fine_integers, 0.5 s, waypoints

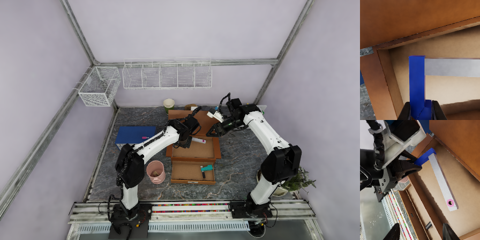R 319 -107 235, -4 76 -65, 61 -50 -62, 46. L 321 44 142, 33 1 -95, -29 -95 -11, 22. Camera -115 52 888, 63 0 -77, -1 -100 -1
31886,-10698,23489,-21645,-7531,-2988,4639,32149,4428,14174,-30032,4814,-5002,2227

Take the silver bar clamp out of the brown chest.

31688,-10496,23289,-21913,-7484,-2912,4650,33615,1907,18174,-29137,11646,-8433,0
